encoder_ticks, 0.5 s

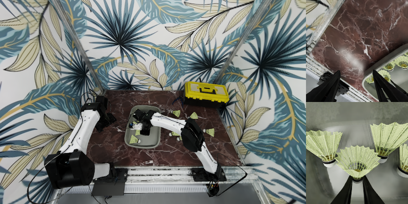R joints 56 133 111 -57 -4 -29, 265 112 43, 2 19 -98, 100 -10 1, 24. L joints 5 81 70 -72 -6 -39, 261 344 159, 12 11 -99, 70 -72 0, 74. Camera -43 58 798, 62 -2 -78, -1 -100 2
2681,3561,3305,1395,2004,1720,24,2102,2969,2850,1232,1985,1604,74

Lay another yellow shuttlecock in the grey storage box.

2681,3563,3279,1417,2002,1719,37,2102,2969,2850,1232,1985,1604,74
